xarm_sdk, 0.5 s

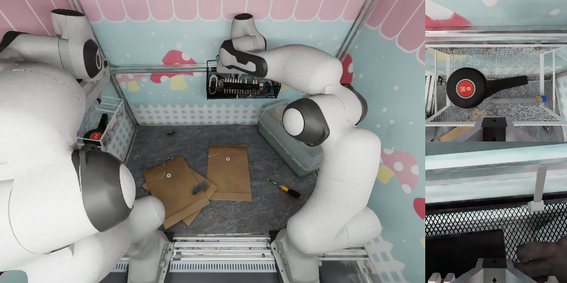R 696 -85 396, 17 -2 -98, -10 -99 0, 0. L 405 467 477, -1 24 -97, 100 -2 -1, 0. Camera -127 37 887, 63 0 -78, 0 -100 -1
right.set_servo_cartesian([695.9, -84.8, 395.9, -179.9, -10.0, -5.9])
right.set_gripper_position(0)
left.set_servo_cartesian([404.5, 467.0, 477.2, -179.2, -13.9, 88.6])
left.set_gripper_position(0)

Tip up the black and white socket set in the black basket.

right.set_servo_cartesian([683.1, -86.3, 397.5, -180.6, -8.6, -5.8])
left.set_servo_cartesian([404.4, 467.0, 477.1, -179.2, -13.9, 88.6])
